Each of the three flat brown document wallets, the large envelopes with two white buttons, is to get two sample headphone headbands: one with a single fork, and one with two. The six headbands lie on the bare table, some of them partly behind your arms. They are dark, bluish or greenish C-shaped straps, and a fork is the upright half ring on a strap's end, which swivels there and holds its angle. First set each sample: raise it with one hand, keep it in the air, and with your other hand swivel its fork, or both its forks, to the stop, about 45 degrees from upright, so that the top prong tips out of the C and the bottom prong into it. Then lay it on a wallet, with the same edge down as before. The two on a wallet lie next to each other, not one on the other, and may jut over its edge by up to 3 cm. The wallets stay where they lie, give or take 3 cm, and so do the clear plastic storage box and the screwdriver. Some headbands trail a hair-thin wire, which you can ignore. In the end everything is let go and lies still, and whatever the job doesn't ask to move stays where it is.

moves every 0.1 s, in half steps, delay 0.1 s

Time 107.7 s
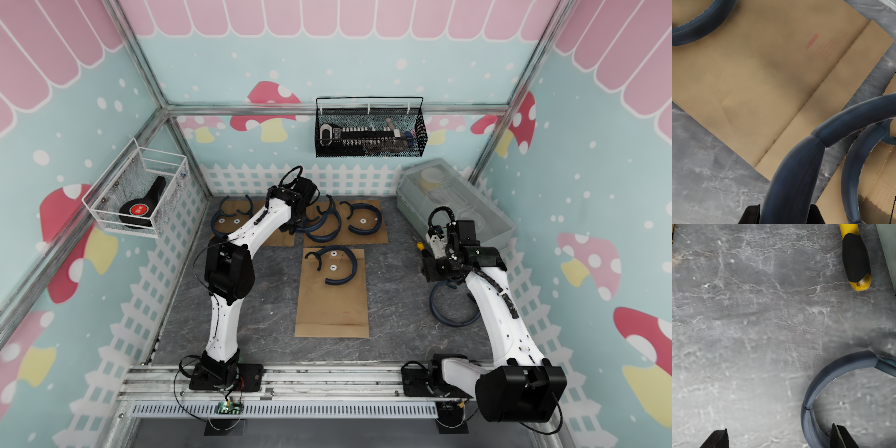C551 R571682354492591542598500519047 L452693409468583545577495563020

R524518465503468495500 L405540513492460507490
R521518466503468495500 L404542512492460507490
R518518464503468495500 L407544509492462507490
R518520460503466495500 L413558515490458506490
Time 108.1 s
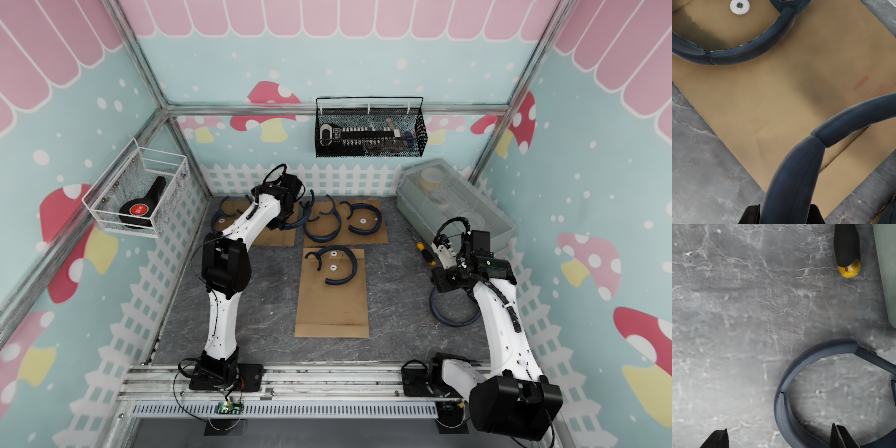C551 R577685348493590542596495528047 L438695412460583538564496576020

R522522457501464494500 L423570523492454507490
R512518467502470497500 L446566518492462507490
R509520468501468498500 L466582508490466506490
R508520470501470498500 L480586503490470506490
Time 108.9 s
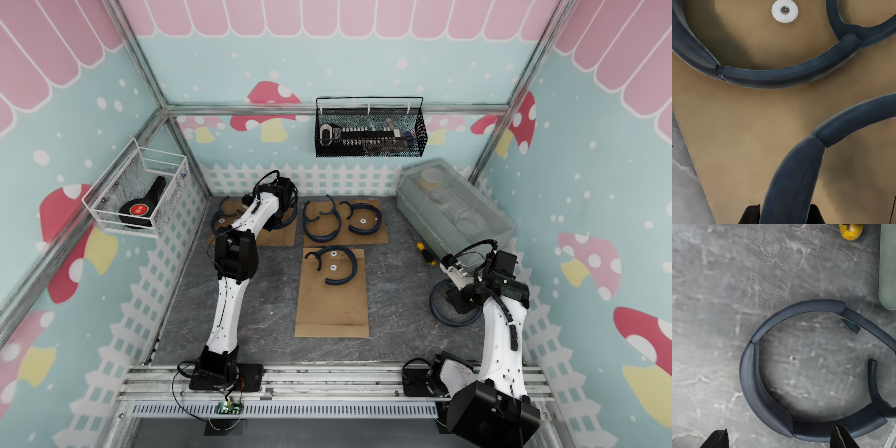C551 R586690338493591541588485546047 L428711419452584525540495592020

R496514479502476501500 L485556489492490509490
R494510483502478504500 L486558488491492508490
R492510486502482504500 L486556488489494507490
R495510485502484505500 L487556486489494507490
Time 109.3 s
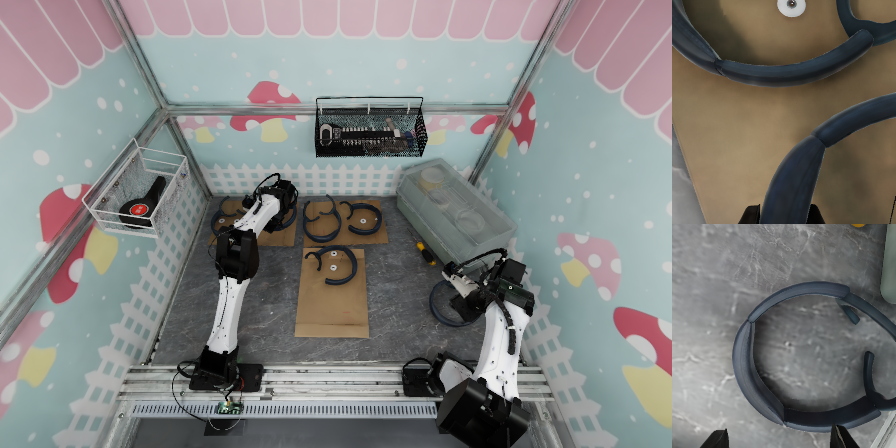C551 R589692334494591541583482552047 L428714420451583525537494593020

R492510486502484505500 L487556486489494507490
R494510487503484506500 L487558486489494507490
R492510486503484506500 L487558486489496507490
R490508490503486506500 L487554486489496507490
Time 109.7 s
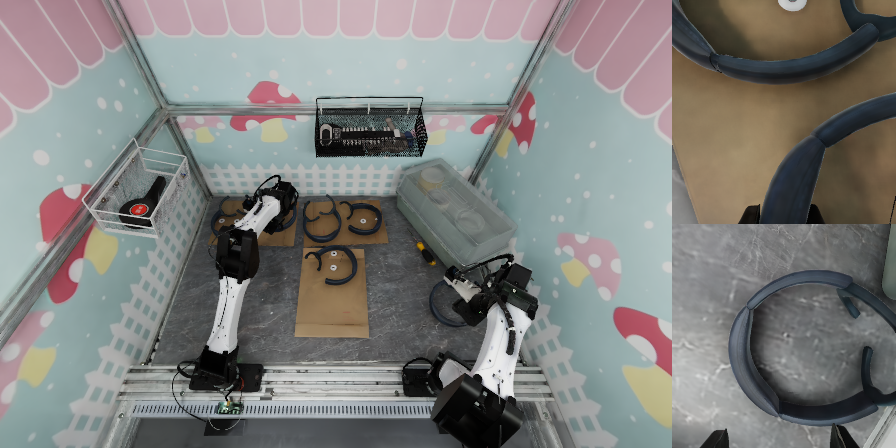C551 R591693332494591541581481556047 L428716420451583525537494593020

R485504494502488508500 L487548486488496509490
R482502499502492508500 L487540486489496507490
R482502499501494510500 L487538486489496507490
R482502499501496510500 L487538486489496507490
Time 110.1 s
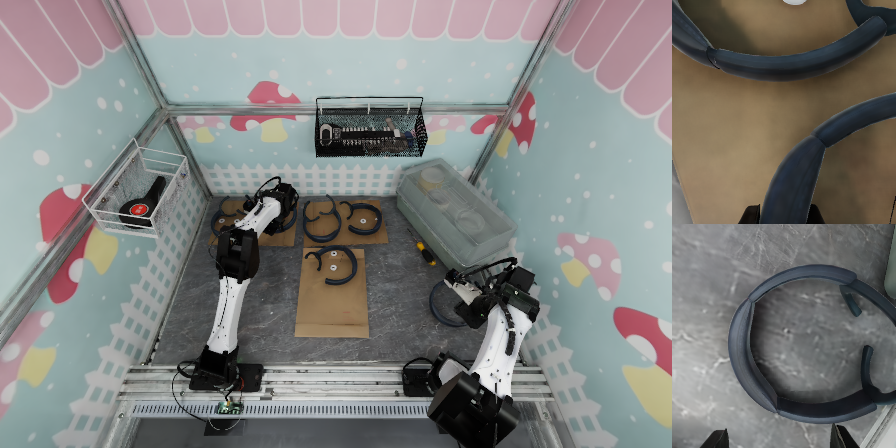C551 R591694331493591541579479558047 L428717420451583525537494593020

R485502498501496510500 L487538486489496507490
R485502498501496510500 L488534484489496507490
R489502499501498507500 L491522488491496504490
R494502499 L493506492
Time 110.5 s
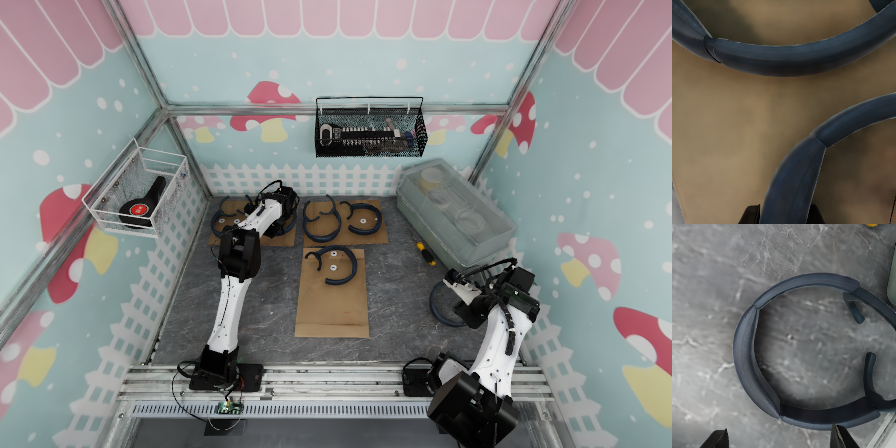C551 R590694332491590542578481559047 L427722419449583522536498593020

L495494497
L497490501
L498490503
L500494504
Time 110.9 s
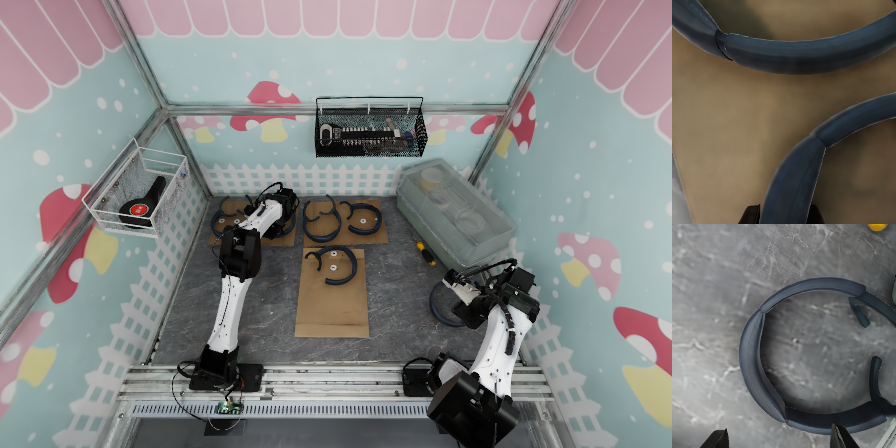C551 R589694331489590542578482559047 L427723418448583519535500594020

L501496503
hold
hold
hold
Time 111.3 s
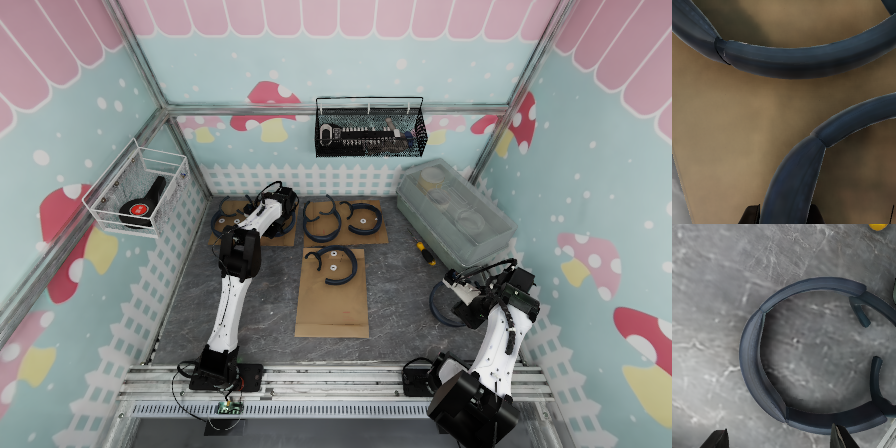C551 R589694331489590542578482559047 L426722418448583520535499594020

L500502500500502500522
L500502500500502500522
L500502500500502500519
hold
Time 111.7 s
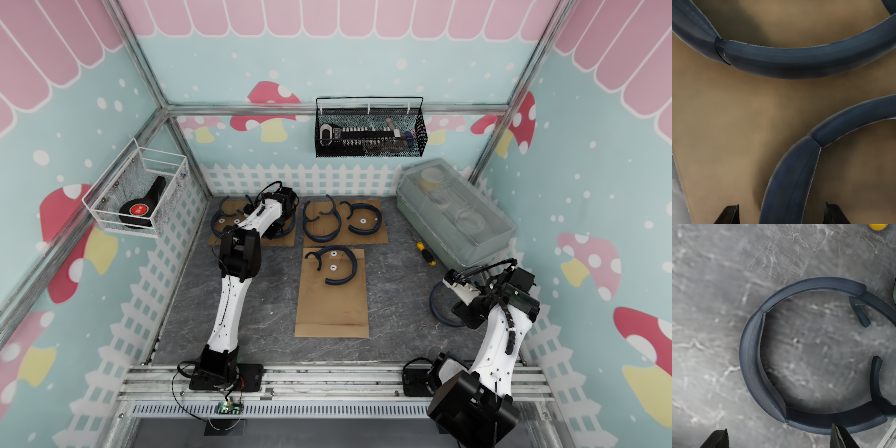C551 R589694331489590542578482559047 L426722418448583520535499594040

hold
hold
R496516502 L509478500503500499500
R490532506 L520452505507500499500
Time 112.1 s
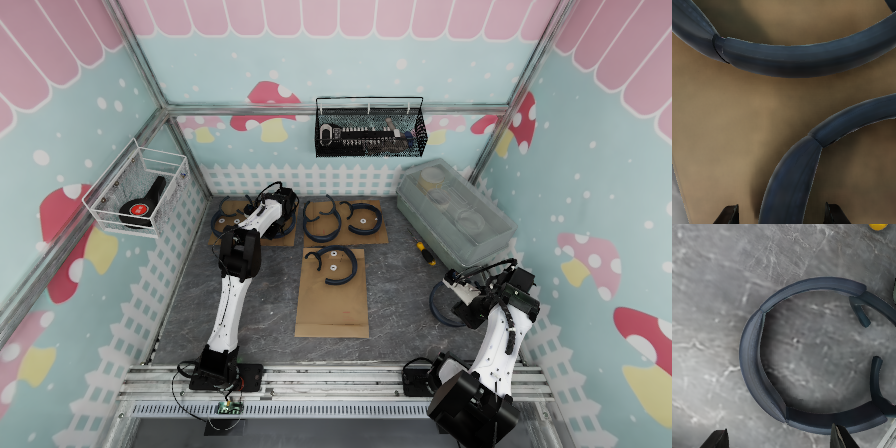C551 R589694331488590542579482559047 L426723418448583520535499594040

R484546507 L519424495507500499500
R485546514 L515404481507500499500
R493534517506504494500 L511406472
R496536516506504494500 L503398458
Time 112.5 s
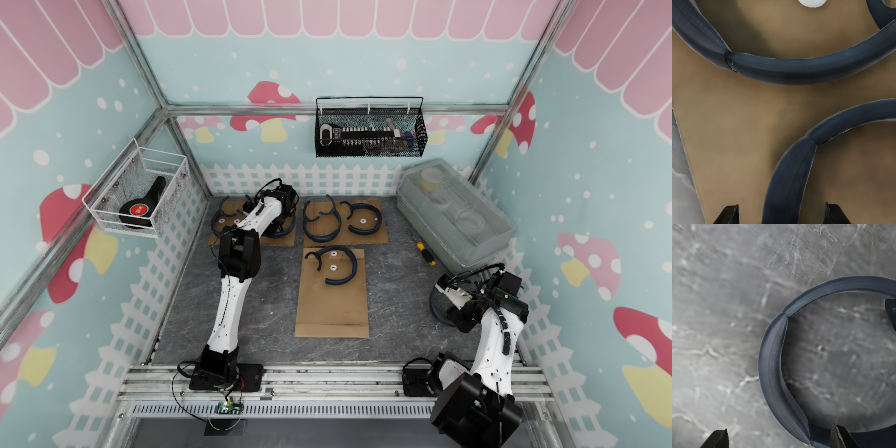C551 R585702331485591539578486561047 L427717418448583520534499594040

R497540517506506494500 L492402445503498499500
R494546515506506494500 L485412437499496502500
R496550519506506494500 L482418435
R502550524508506493500 L479426428
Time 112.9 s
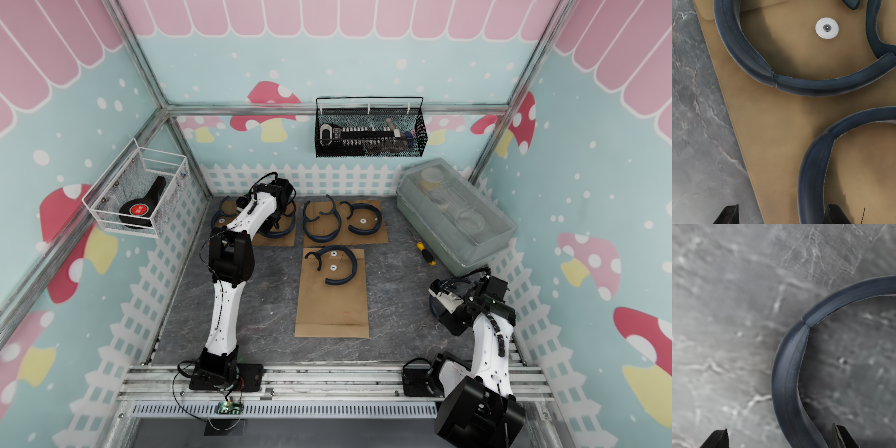C551 R583711331485591538578487561047 L425704411447582521534498594040

R507548529508504493500 L478432425499496502500
R508554534508504493500 L501444441500498500500
R508554539509504492500 L520460461
R508540534509504492500 L525482473
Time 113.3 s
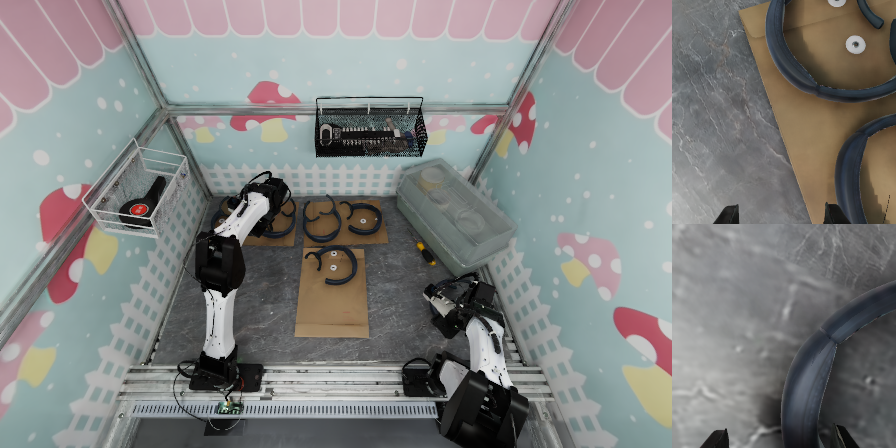C551 R581720332485591538579487560047 L423696402447582520533498594040

R513516530511504493500 L534502480497500501500
R512500523508504493500 L538506485
R511494518507504495500 L537510491
R507496511505502496500 L533514494498500499500
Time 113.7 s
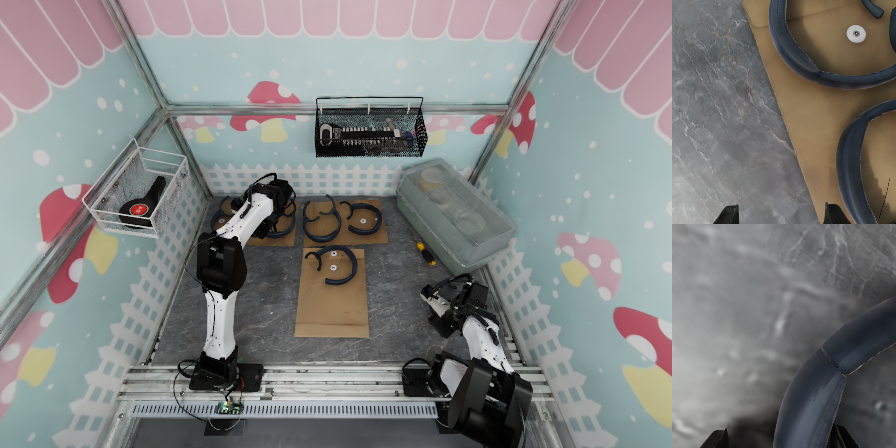C551 R581725335487591540579485560047 L427695400447582521534498594040

R506496510505502496500 L527518497
R507496508503502495500 L524520498
R505498507 L524518498
R502498504 L526516499
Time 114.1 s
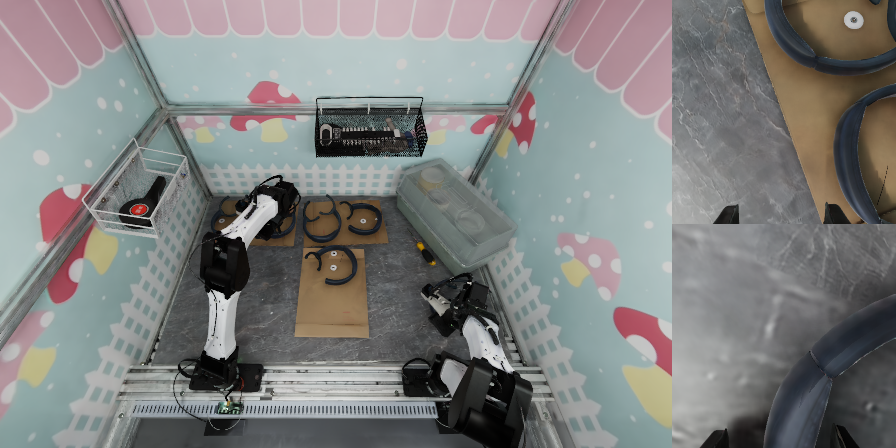C551 R582724336488590541579484559047 L430697400447582521534499594041

L526514499498500499500
L525512500
L520508502
L515504502
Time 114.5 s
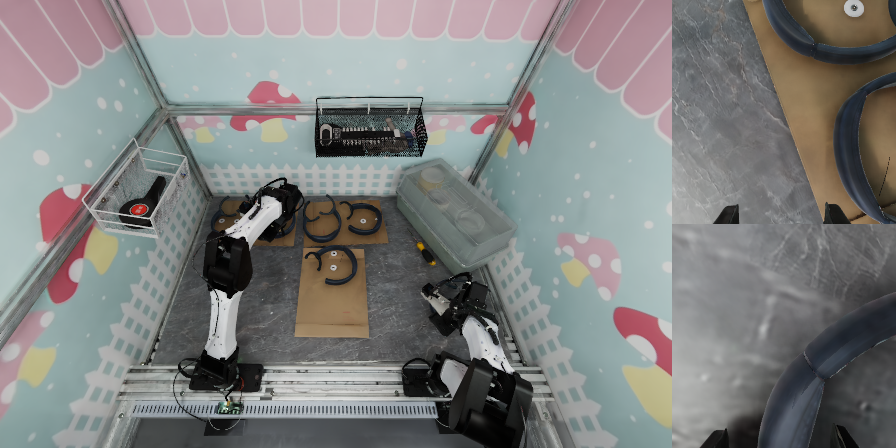C551 R582724336490590542579482558047 L433699400447582520534499594041

L512504500
L511502497
L511504497
L511504497
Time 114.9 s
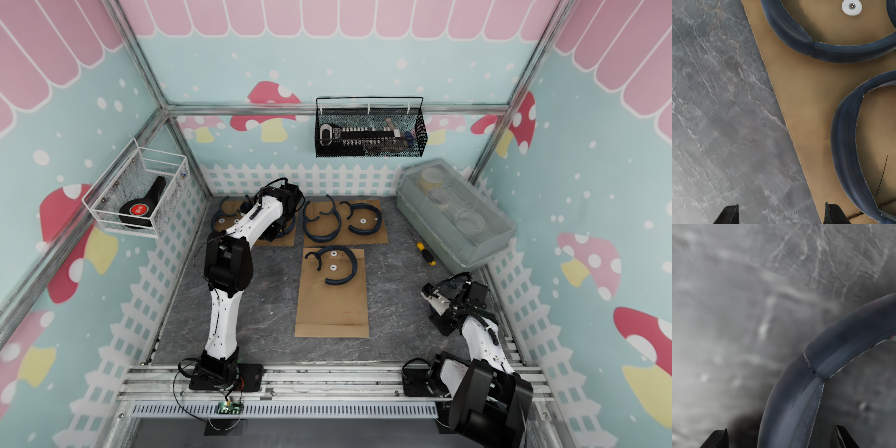C551 R582724336490590542579482558047 L433699400447582520534499594041

L510504499
L506502497
L504502498
hold
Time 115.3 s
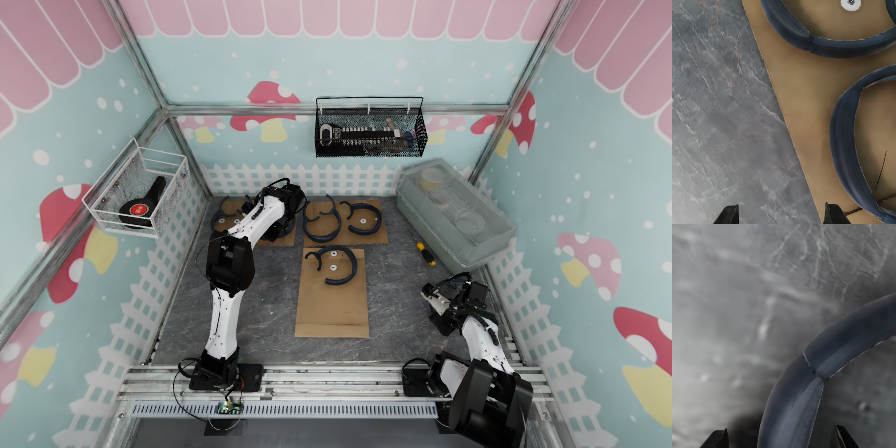C551 R582724336490590542579482558047 L434700400447582520534499594041

hold
hold
hold
R500500500500500500460
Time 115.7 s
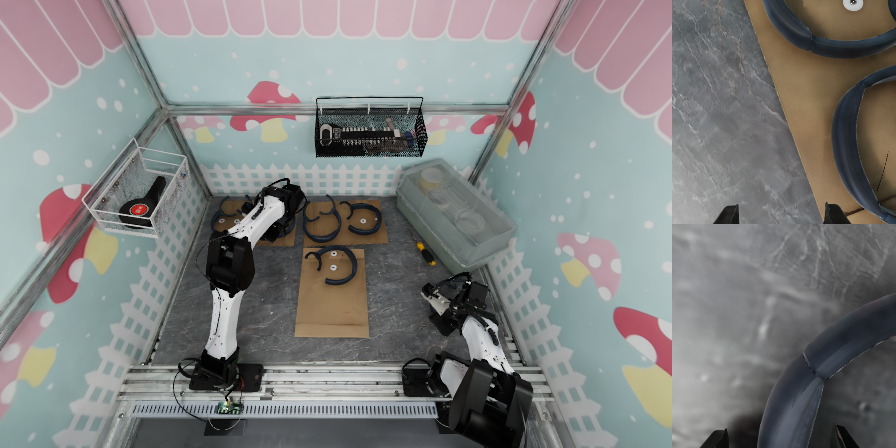C551 R582724336490590542579482558047 L434700400447582520534499594041

R500500500500500500460
R500500500500500500471
R498502499499500502481
R498500499499500502481
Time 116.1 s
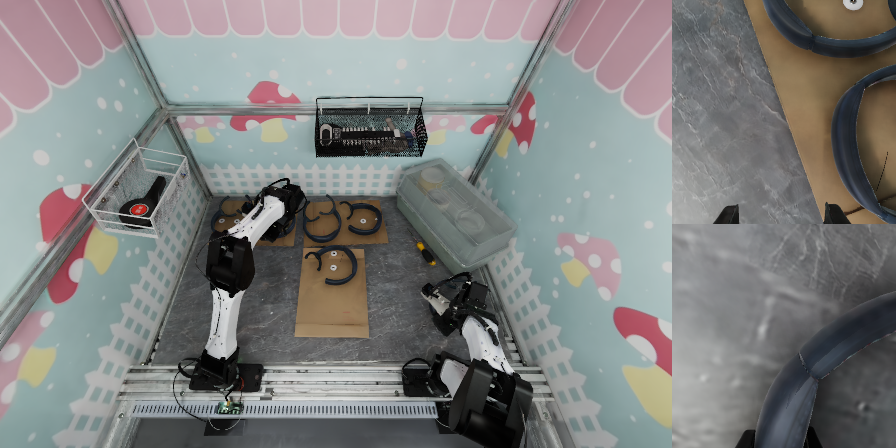C551 R583724336490590542579482558020 L434700400447583520534499594041

R498500499499500502481
R500474500503498499490 L509488496498514499530
R500448500508498498490 L518476489496526500530
R482428495506492497490 L524468486494532499516
